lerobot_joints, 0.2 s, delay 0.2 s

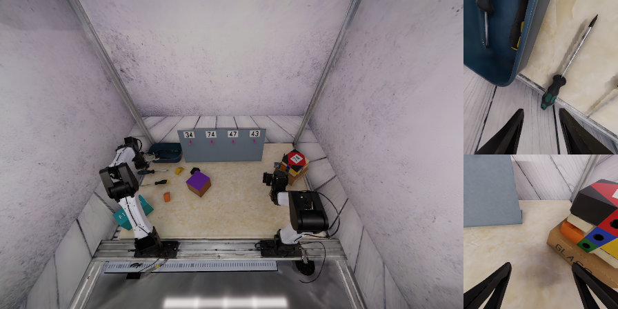R joints 0 89 26 35 8 0, 392 -332 92, 87 -15 -46, -14 -99 7, 87. L joints 23 128 109 -52 -2 86, 474 511 92, 31 17 -94, -84 -42 -35, 51. Camera -142 -67 893, 66 0 -75, 0 -100 0
{"right_j1.pos": -0.1, "right_j2.pos": 89.4, "right_j3.pos": 25.8, "right_j4.pos": 34.7, "right_j5.pos": 8.3, "right_j6.pos": 0.3, "right_grip.pos": 100, "left_j1.pos": 22.6, "left_j2.pos": 127.6, "left_j3.pos": 108.9, "left_j4.pos": -51.5, "left_j5.pos": -1.9, "left_j6.pos": 85.9, "left_grip.pos": 58}

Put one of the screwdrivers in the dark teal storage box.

{"right_j1.pos": -0.1, "right_j2.pos": 89.4, "right_j3.pos": 25.8, "right_j4.pos": 34.7, "right_j5.pos": 8.3, "right_j6.pos": 0.3, "right_grip.pos": 100, "left_j1.pos": 27.0, "left_j2.pos": 141.9, "left_j3.pos": 134.0, "left_j4.pos": -74.4, "left_j5.pos": 2.7, "left_j6.pos": 109.0, "left_grip.pos": 57}
